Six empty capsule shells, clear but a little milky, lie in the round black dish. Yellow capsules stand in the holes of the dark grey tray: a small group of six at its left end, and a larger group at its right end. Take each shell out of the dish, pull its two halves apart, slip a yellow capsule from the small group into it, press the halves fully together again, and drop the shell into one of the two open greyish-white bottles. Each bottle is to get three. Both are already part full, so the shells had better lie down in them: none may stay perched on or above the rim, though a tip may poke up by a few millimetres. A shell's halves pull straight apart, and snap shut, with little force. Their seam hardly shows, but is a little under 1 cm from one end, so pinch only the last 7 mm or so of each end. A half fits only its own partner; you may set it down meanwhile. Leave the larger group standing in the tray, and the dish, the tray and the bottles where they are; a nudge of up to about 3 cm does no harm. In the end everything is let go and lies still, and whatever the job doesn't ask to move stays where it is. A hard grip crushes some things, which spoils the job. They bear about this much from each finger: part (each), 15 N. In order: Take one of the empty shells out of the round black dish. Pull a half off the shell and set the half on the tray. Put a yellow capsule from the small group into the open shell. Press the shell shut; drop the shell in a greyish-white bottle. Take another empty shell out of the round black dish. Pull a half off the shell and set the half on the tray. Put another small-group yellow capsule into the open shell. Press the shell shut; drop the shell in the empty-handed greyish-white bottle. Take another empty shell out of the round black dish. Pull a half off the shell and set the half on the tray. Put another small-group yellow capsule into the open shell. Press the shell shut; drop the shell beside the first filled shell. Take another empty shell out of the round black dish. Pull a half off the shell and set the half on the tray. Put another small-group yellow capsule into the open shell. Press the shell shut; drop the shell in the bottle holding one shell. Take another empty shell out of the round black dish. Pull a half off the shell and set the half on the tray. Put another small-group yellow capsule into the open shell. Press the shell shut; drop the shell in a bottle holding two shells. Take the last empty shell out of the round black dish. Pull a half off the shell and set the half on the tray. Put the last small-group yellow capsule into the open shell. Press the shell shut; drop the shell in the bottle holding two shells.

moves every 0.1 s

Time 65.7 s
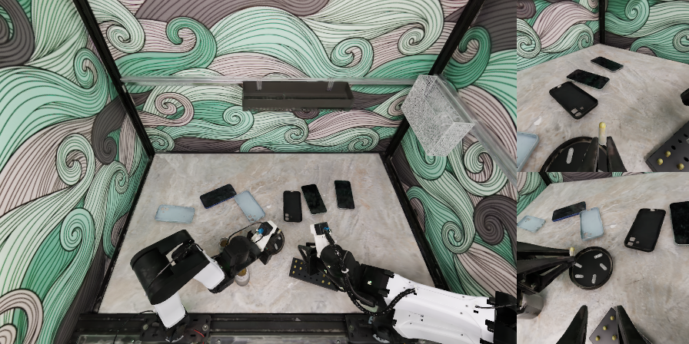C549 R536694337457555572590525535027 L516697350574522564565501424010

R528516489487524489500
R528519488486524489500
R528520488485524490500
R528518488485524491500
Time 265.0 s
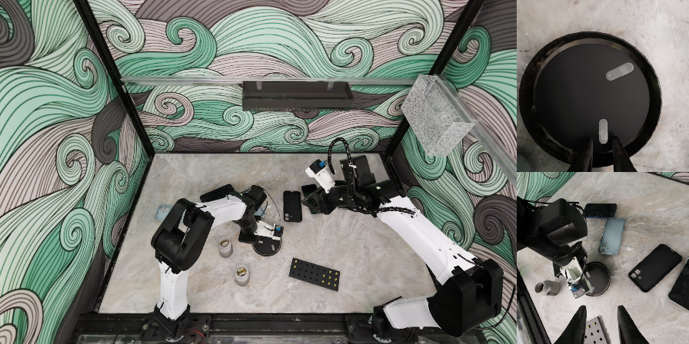C549 R536667363434567534566529569029 L499723355525597497481501402018

L500501499499500500488
L500501499499500500494
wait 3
L501497501500500499500
L502492502502500498500
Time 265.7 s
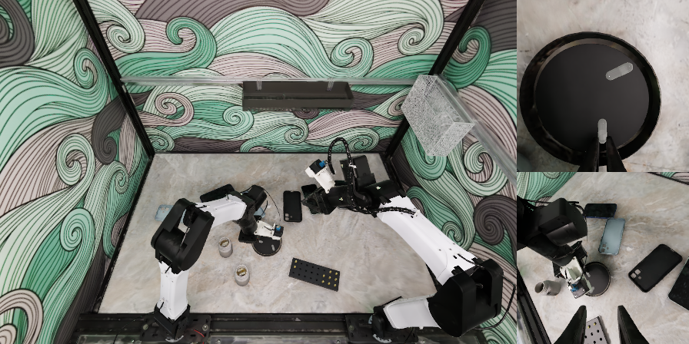C549 R536667363434567534566529569029 L499722355525597496481501402009

L502488503503500498500
L503485503504500497500
L503479503502495491500
L504476502500490486500
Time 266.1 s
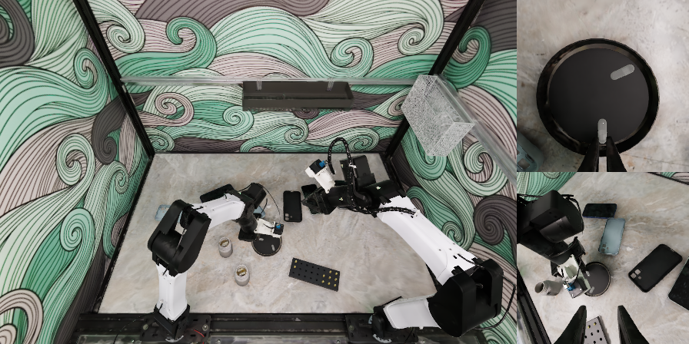C549 R536667363434567534566529569029 L499718356528596500483505402009

L504476499498486481500
L505479495497485478500
L508480494497484477500
L511479496498484475500
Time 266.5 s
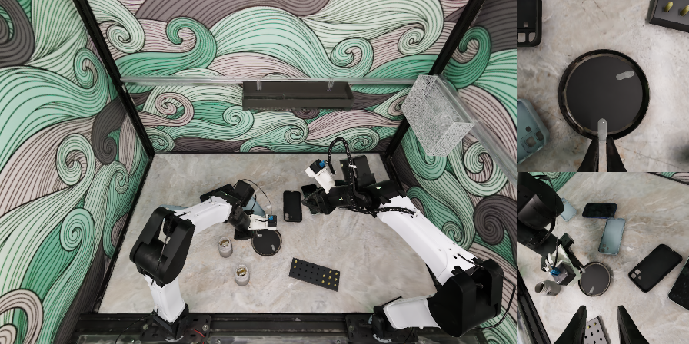C549 R536667363434567534566529569029 L498712355544590504499505400009

L513476498499484475500
L514475500501484474500
R494507496498498499492 L515474500502484474500
R488513491496496498492 L516474501503483473500
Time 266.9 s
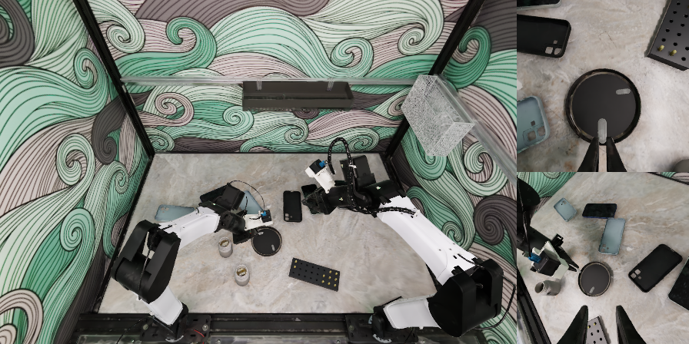C549 R536667362434567533565529570024 L499706354560579513517504401009

R482521487494494497500 L518474502505483473500
R479529484492493496500 L520473503506483473500
R479534483491494495500 L523472503508483473500
R480536483491495495500 L525471503510484473500
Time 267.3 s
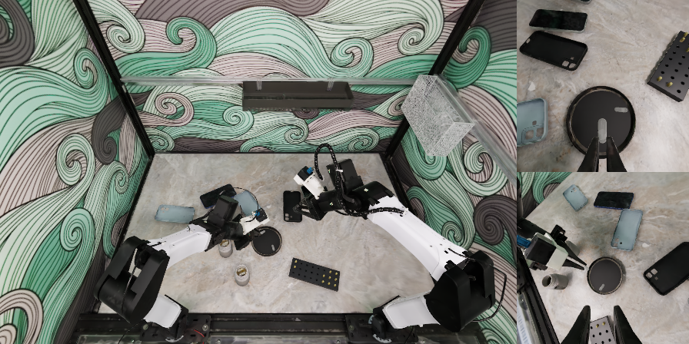C549 R529671358433570525560531574022 L501703352570567526533502406009

R480537484491495495500 L527472502512483474500
R482536487492496494500 L525472505513482475500
R488528493495498495500 L519474509512485480500
R490527496495498496500 L516472512513485480500
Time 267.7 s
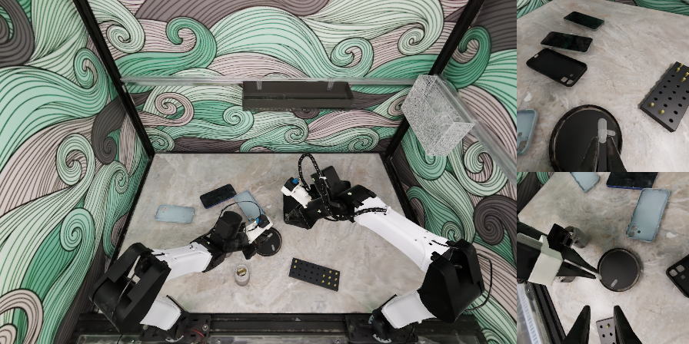C549 R522680352434574513555536575022 L508701349576551540546500411009

R492526498496498496500 L515472511514485481500
R491527498496498495500 L515478506513486482500
R494521498497499496500 L511483505509489486500
R496516499498498496500 L508483507509489487500
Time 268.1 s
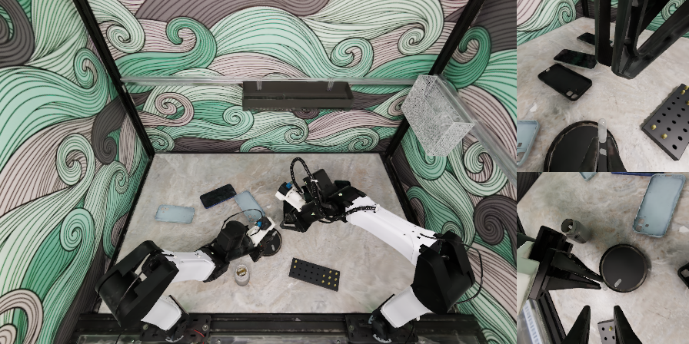C549 R519685351436576508554537576022 L511698349576540550555501416009

R498513501498498497500 L508483506509490487500
R497514502497498496500 L510488502509491488500
R496512501497497496500 L508490501508492489500
R496509499498497497500 L506489503508492489500
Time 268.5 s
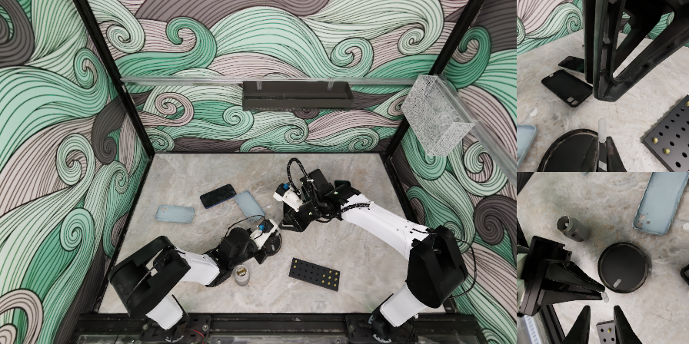C549 R518687352437578506554538575022 L514699349575534556559502420009

R497508498499498498500 L504489504509492488500
R498508497 L503491503508493489500
R499508498 L501490501507494490500
R500508499 L500485502506496491500
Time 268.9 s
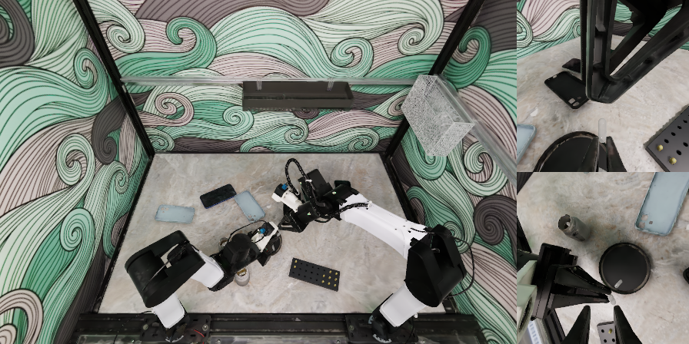C549 R518688352437578505553538576022 L515700349574530561563502422009

R500508499 L500483502506497492500
R500508499 L500487500504498493500
R500508499 L500489500504498494500
R500507499 L500490499503498494500
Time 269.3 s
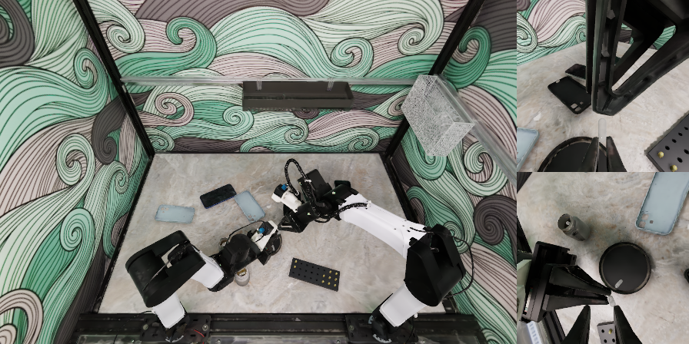C549 R518688351437578504553538576022 L515699350574527562564502423009

R501506499 L500491499503499495500
R501504500 L500492500503499496500
R501503500 L500492501503500497500
R501503500 L501495500
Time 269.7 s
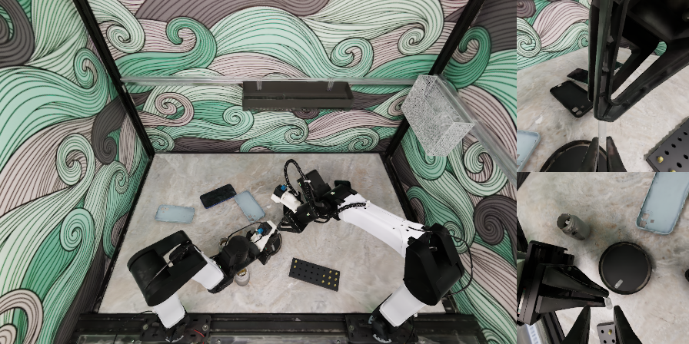C549 R517689351438578504553538576022 L515697350574522564565501424009

R502503500 L501498500
R501502500
hold
hold
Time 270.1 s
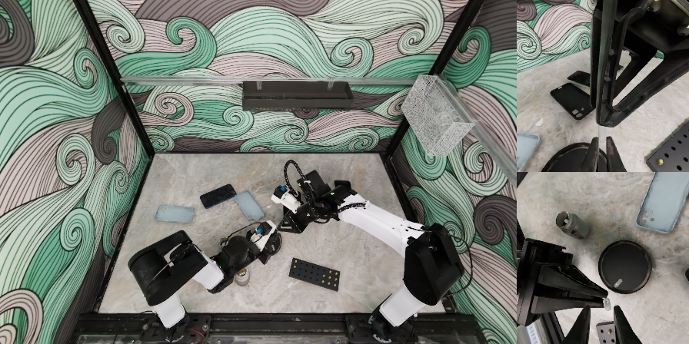C549 R518690351438578504553538576022 L515696350574521564565501424009

hold
L500497499501500500500
L501493500503500498500
L501491500504500498500
L501490500504500498500
L500492500504500499500
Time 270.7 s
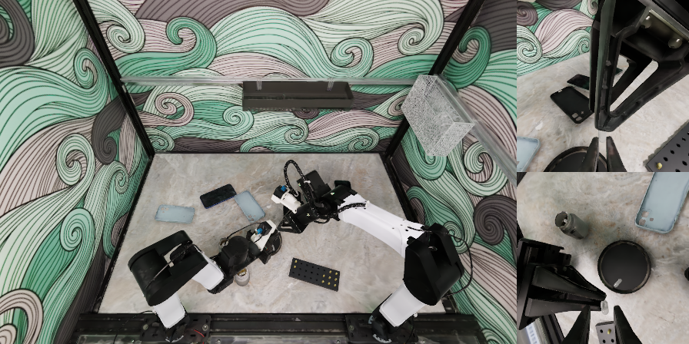C549 R518690351438579504553538576022 L516695350575519564565502424009

L500494500503500499500
L499495501
L500496501
L499497500
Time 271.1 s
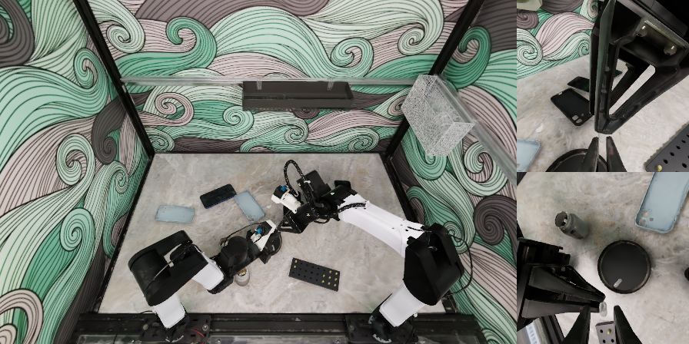C549 R518690351438579504553538576022 L516694350575517564565502424009

L499497500
L499498501
L500498501
L500497501
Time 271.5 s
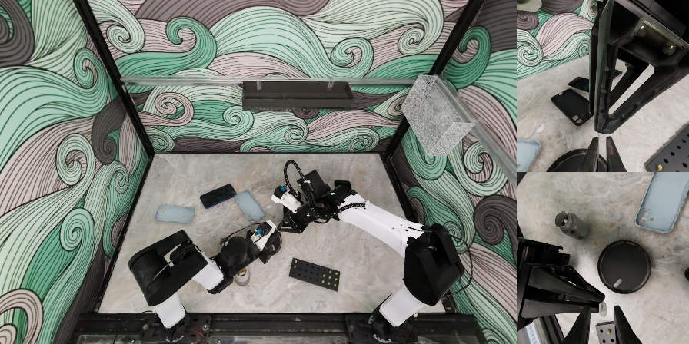C549 R518690351438579504553538576022 L516694350575517564565503424009

L500498500
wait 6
L500498500499500499500
hold
hold
hold
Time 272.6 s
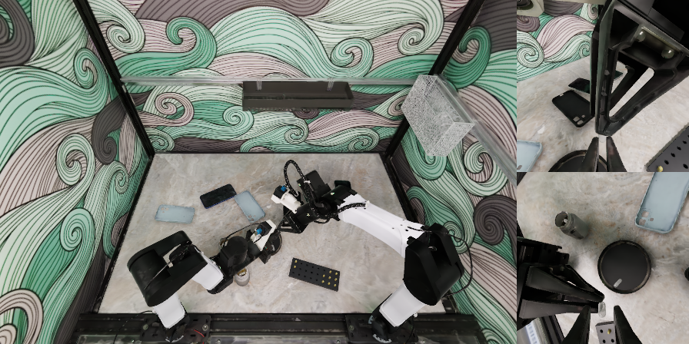C549 R518690351438579504553538576022 L516693350575516564565503424009

hold
hold
hold
hold
L500502500
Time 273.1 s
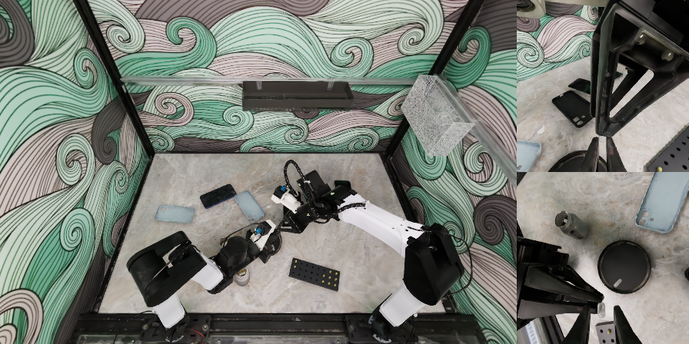C549 R518690351438579504553538576022 L516693350575516564565502424009

L500502500
hold
hold
hold
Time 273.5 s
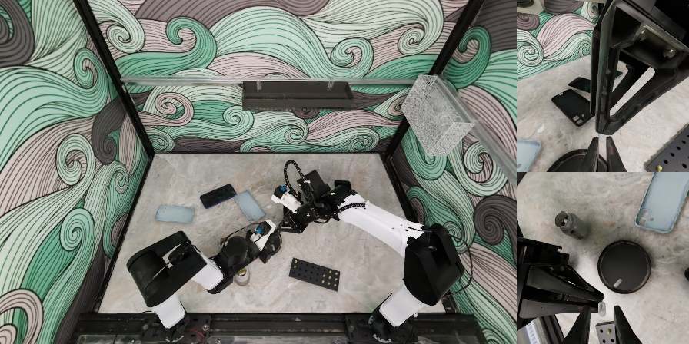C549 R518690351438579504553538576022 L516693350575517564565502424009

R500500500500500500486
R500500500500500500486
R500500500500500500494
hold
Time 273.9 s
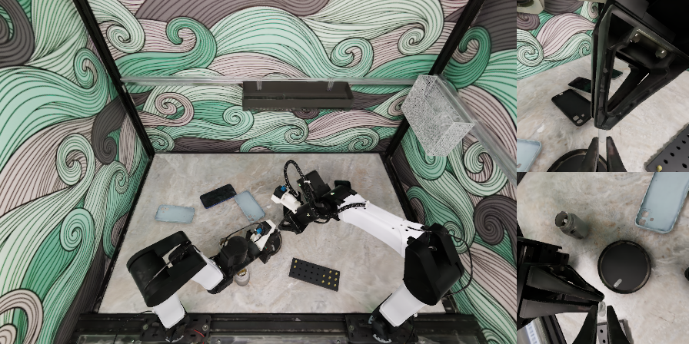C549 R518690351438579504553538576010 L516694350575517564565502424009

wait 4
R501495502 L500503500499500501500
R503490505501500501500 L499507499498500502500
R505484506 L499510499497500503500
R506477507 L499513499496500504500
R508473508 L499513499496500504500
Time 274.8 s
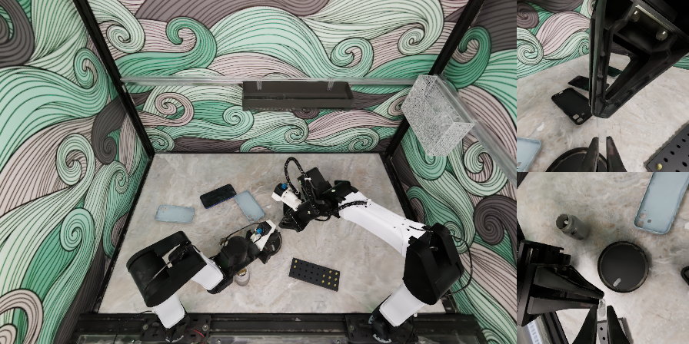C549 R518688352439579504553538576010 L516694350574518564565502424009

R509472508 L499511499497500503500
R518482501500506499500 L500507500
R525488496500513497500 L500505500
R528497488501519495500 L500505500
